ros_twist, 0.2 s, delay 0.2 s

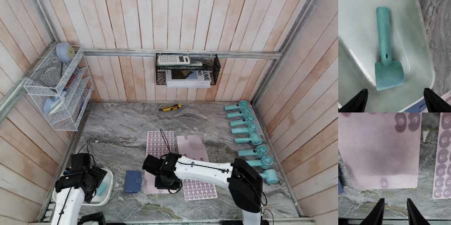R 174 32 66, 8 3 -100, -6 -100 -3, 37. L 174 345 92, 30 7 -95, 87 -43 24, 81. Camera -93 48 896, 64 -3 -76, -2 -100 3

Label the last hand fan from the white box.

right_twist: {linear: {x: 0.009, y: 0.021, z: -0.021}, angular: {x: 0.01, y: 0.02, z: 0.03}}
right_gripper: {position: 0.037}
left_twist: {linear: {x: 0.000, y: 0.000, z: 0.000}, angular: {x: 0.00, y: 0.00, z: 0.00}}
left_gripper: {position: 0.080}
